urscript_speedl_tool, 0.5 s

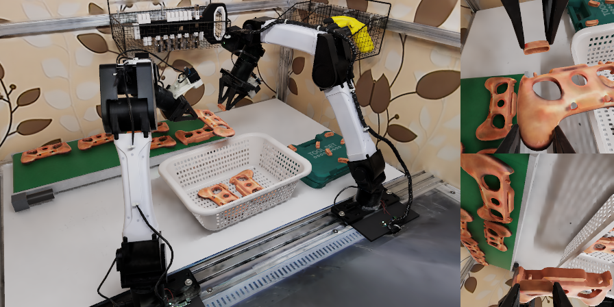R -19 438 1010, -47 87 -17, 65 21 -73, 30. L -117 447 957, 65 61 44, 45 15 -88, 28. Camera 634, 0 52 85, 100 1 0

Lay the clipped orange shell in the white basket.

speedl(in_tool([0.001, 0.002, 0.001, -0.02, 0.00, 0.01]), a=5) # right
rq_move(255) # right
speedl(in_tool([0.000, 0.000, 0.001, 0.00, 0.00, 0.00]), a=5) # left
rq_move(255) # left
